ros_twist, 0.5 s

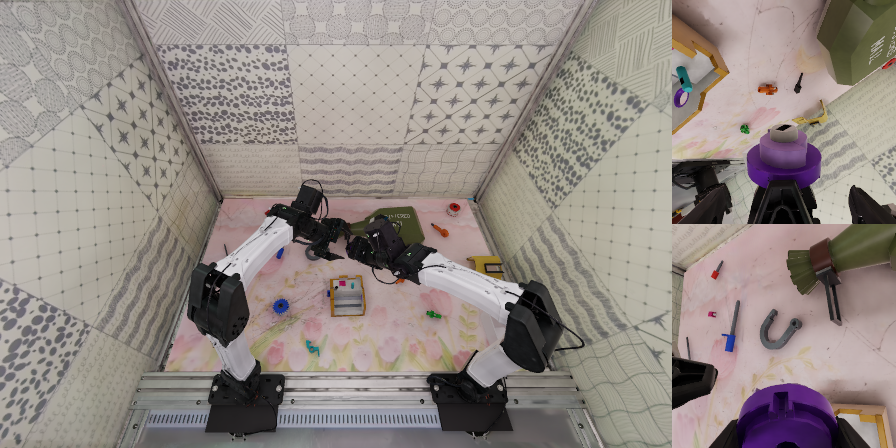R 338 -3 188, 60 43 -68, -3 -83 -56, 53. L 342 34 211, 11 -71 -69, 80 -35 49, 74. Camera -128 62 882, 63 0 -77, 0 -100 0

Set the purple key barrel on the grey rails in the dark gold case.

right_twist: {linear: {x: 0.000, y: 0.000, z: 0.000}, angular: {x: 0.00, y: 0.00, z: 0.00}}
right_gripper: {position: 0.012}
left_twist: {linear: {x: -0.001, y: 0.000, z: -0.003}, angular: {x: 0.01, y: 0.02, z: 0.00}}
left_gripper: {position: 0.073}
